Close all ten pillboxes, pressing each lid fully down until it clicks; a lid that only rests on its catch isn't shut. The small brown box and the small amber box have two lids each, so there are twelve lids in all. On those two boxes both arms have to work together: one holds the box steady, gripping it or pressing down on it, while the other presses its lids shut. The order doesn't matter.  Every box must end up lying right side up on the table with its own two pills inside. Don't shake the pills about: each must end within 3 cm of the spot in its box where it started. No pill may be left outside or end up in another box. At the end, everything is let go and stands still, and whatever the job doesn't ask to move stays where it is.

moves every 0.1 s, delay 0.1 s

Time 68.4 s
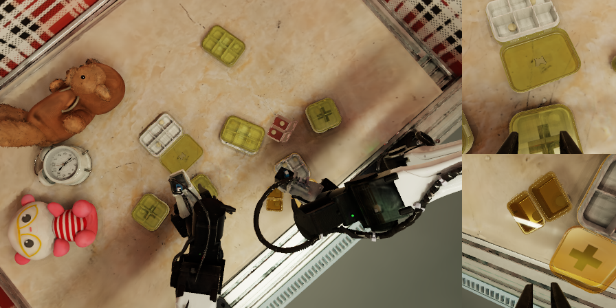C584 R540695242478597487556524579018 L474700254476576560590495543032

R495501510513519502500 L491499505493493495500
R496501508515520502500 L492499503492491494500
R498501506516520502500 L492498505491488494493
R499501507517521503500 L492498503491487494493
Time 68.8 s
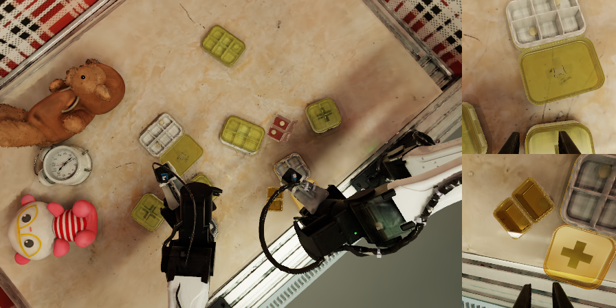C584 R541695242478597501567514573020 L469700256472581552586496552029

R499500508518521503500 L495498501490487494500
R499500507518521503500 L495498500490486495500
R498500506517519503500 L495498501491487496500
R498501507515517503500 L495498500492488497500
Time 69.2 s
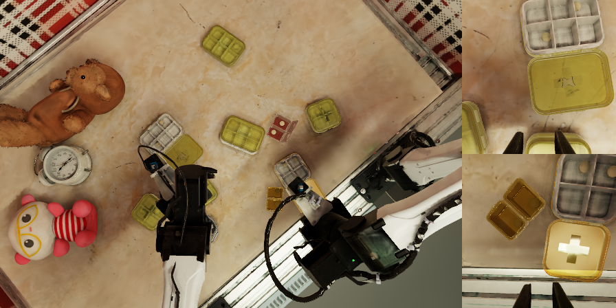C584 R542695239479596518576504564020 L466700259471586541578497562025

R499500508513514503500 L496498499493491497500
R499501507512511503500 L495497500495492498500
R499501505511508502500 L495496502496494499500
R498502504510507502500 L496496504497495499500
